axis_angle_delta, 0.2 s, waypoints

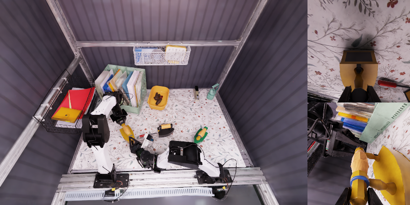R 215 190 100, 83 56 0, 19 -29 -94, 20. L 336 266 103, -17 -10 -98, 54 -84 -1, 20. Camera -118 57 883, 63 -2 -78, -4 -100 0

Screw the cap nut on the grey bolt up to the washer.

right position: 0.6 0.0 0.0; rotation: 0.83 0.56 -0.01 30.5; gripper: 0.9
left position: 0.3 0.2 0.0; rotation: 0.49 -0.86 -0.14 1.2; gripper: 1.0
